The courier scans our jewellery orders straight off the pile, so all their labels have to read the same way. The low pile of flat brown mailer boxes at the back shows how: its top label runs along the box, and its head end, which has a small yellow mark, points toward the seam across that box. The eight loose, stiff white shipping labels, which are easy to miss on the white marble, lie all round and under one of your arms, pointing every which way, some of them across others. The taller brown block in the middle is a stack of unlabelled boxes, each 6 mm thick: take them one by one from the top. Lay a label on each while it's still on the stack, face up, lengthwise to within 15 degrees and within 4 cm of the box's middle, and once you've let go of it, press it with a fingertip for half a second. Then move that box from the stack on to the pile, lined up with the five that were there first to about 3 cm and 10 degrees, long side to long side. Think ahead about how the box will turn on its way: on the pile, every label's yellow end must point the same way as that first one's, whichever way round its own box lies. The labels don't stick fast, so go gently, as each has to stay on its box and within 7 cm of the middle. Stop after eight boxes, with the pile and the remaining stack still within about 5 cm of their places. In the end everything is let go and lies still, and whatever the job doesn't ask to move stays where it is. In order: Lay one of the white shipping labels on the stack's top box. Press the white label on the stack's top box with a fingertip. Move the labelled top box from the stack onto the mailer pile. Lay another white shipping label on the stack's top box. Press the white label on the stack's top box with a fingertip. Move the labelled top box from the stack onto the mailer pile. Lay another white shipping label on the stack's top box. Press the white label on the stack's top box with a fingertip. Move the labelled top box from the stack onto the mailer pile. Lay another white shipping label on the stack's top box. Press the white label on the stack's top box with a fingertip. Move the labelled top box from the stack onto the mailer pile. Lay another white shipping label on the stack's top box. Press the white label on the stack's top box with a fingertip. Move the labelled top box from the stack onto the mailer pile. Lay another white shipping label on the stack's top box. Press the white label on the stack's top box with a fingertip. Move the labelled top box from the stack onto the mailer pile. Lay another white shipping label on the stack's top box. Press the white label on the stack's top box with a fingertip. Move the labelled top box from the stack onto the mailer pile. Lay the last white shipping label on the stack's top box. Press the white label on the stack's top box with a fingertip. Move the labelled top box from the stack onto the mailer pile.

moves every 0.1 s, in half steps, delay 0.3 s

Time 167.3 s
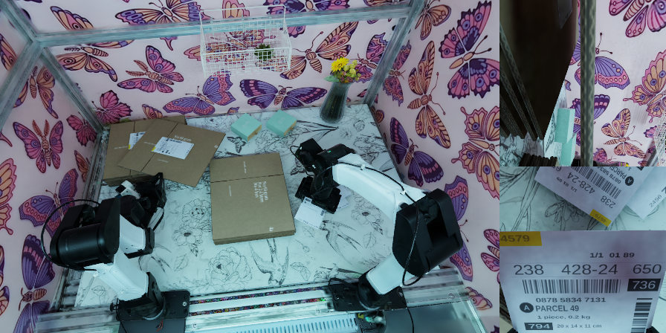C558 R541697335500600499590500456076 L420692364512514598498401514006

R411488533504474502500 L456480532511462503495
R433490521504478502500 L464482525511470503495
R438490519501478501500 L459480524511468503495
R434490520500476500500 L457480524511466503495
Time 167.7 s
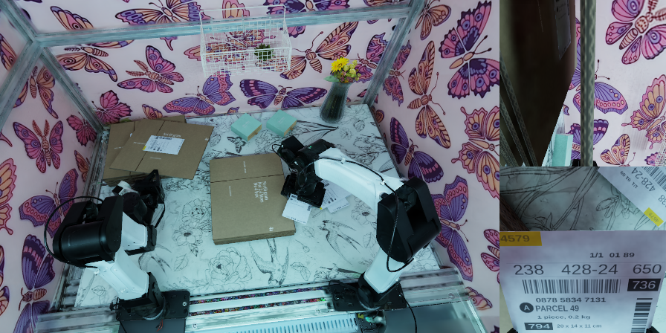C558 R531697339499600499594500465076 L415692367498513599498401513006

R412490529501472501500 L455480528513462502495
R434492517500478500500 L465482524510470502495
R439492513500476500500 L470488517508474500495
R434490514499476499500 L471490516508476500495
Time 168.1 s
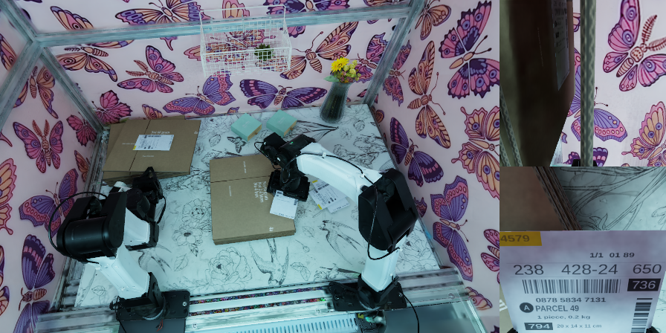C558 R520698344499600500597501475076 L410692370483512598498401512006

R414490522500470500500 L472496517507476502495
R434494511500476500500 L481498515506482500495
R440496506499474499500 L488502511504488502495
R440496509497470497500 L494506508503492500495
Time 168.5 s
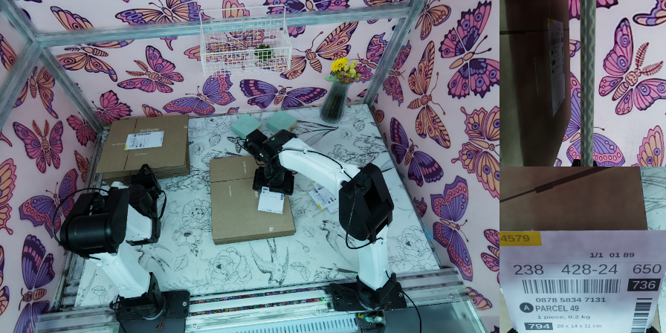C558 R507698348498600500599502489076 L405692371471511595497401511006

R431494517499470499500 L498510510
R437510509499470499500 L501514510500498500495
R452522498497472494500 L502516511500498500495
R472526493497480494500 L502510511
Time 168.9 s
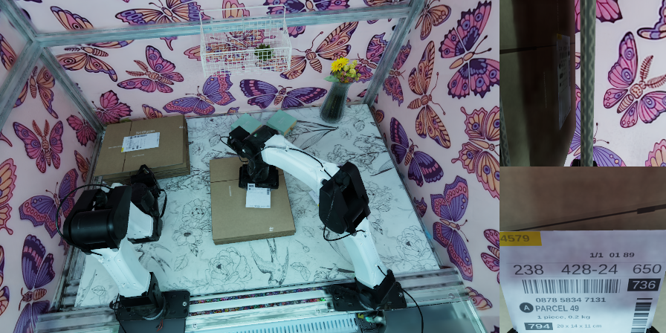C558 R498698352497600501600503500076 L404694371468513594497401513006

R483526494499486496500 L502510511
R493514493499492499519 L502506509503498500514
R494508497500494500519 L502504509503498500514
R493504498500496500511 L501504507501498499511
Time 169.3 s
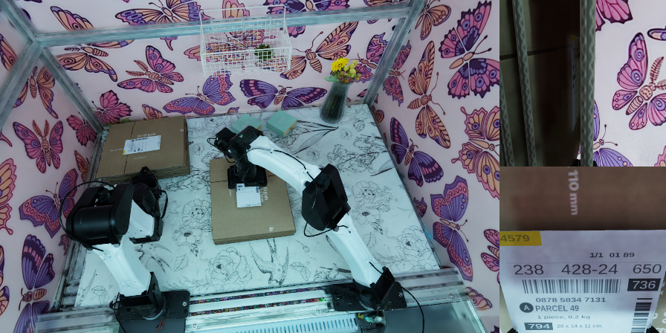C558 R492702352499600499600501510076 L404697372468515593497401514006

R493502498 L501502507
R493502498 L501504507
R493502498 L501504507
R493502498 L502506509485500498500
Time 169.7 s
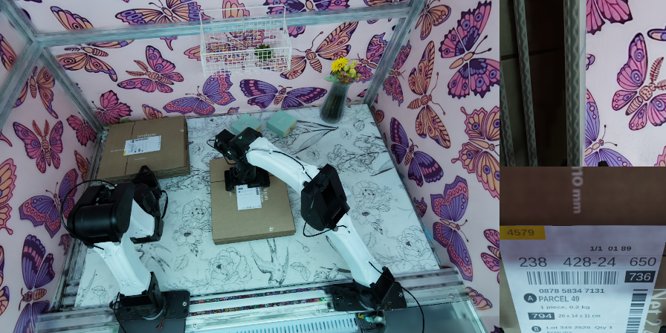C558 R492703352499600499599501511094 L404697372468514593496401514019

R493500498 L500504508471500494500
R493484498 L500502508458500493508
R493468498 L500504506449500492508
R499460499 L500532497440500490508
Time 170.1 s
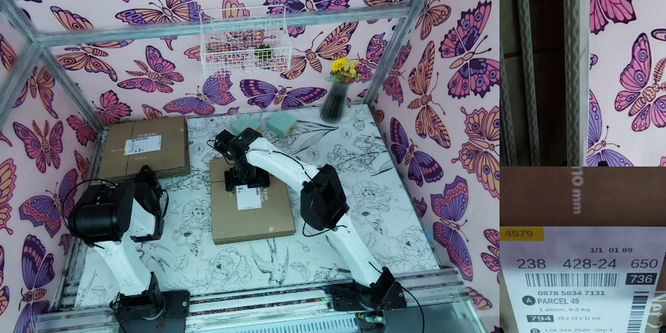C558 R492704352500600498599500511094 L404698373468519593495402519019

R504464496 L501554486430500488500
R505482487497500500500 L503564473427500488500
R501494483496500504500 L504558463427500488500
R497500479495500510500 L506548448447500492500
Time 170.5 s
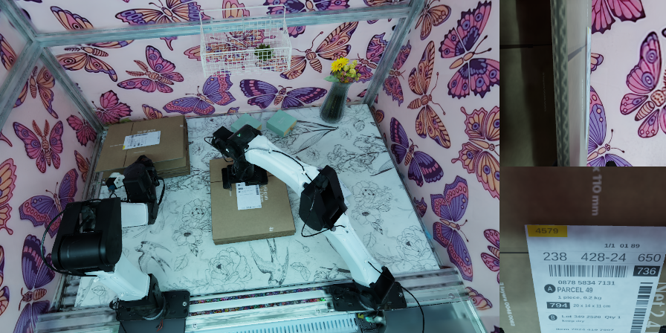C558 R490698353497600500599503512094 L404693377468535588492407535029

R491490481497500514500 L507540439464500493500
R484470488502500520500 L508534438478500496500
R479454498506500521500 L506524454485500498500
R483452499506500519500 L506516462490500498500
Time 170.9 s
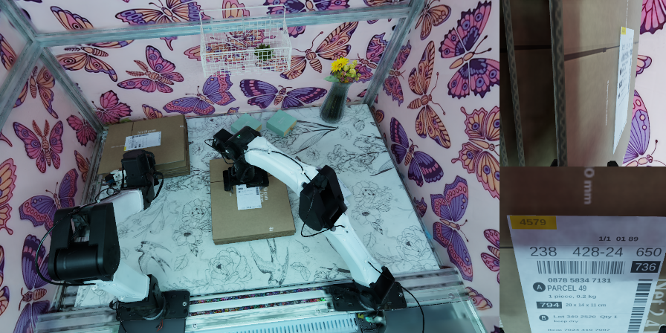C558 R492704350500600495599501512094 L404698373470558576488419557030

R487458498505500514500 L504512466493500498500
R493464495504500510500 L506512462493500498500
R496466496502500509500 L506510465493500498500
R496466496502500509500 L507508466493500498500
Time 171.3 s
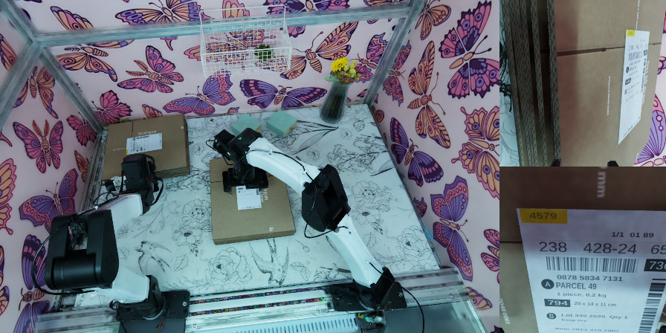C558 R490702351495600497599505512094 L405699369470560574488420559030

R496468496502500509500 L507508469493500498500
R497478497 L505512473493500498500
R499492499 L504512478493500498500
R500504500 L502512479492500500500
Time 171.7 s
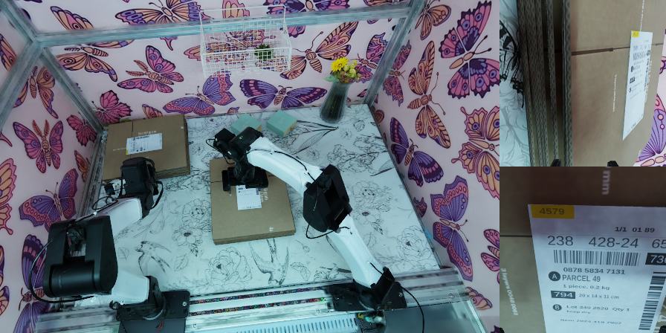C558 R490699350492600498599508512094 L405699367470560574488420559030

R500508500 L502512479493500501500
R501508501 L502512482494500500500
R501508501 L502510485
R501508501 L500506492
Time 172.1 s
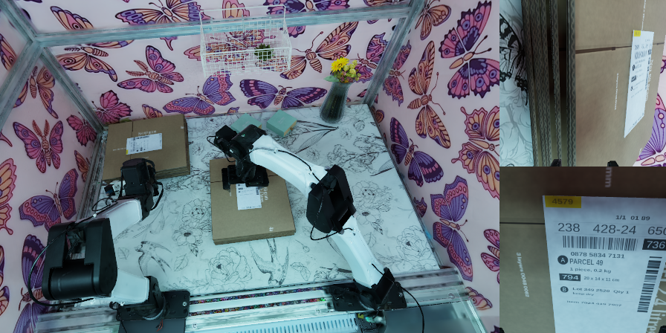C558 R490697350491600498599510512094 L405699366471561574487421560030

R500508500 L500502494
R501508501
R501508501
R501506499
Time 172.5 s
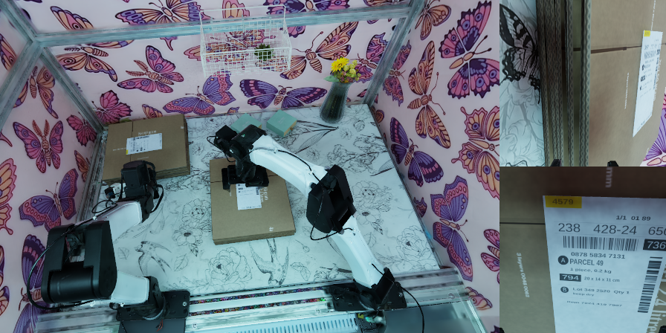C558 R490697350490600498599510512094 L406700364471562573487422561030

R501506499
R501506499
R500504500
R501504501
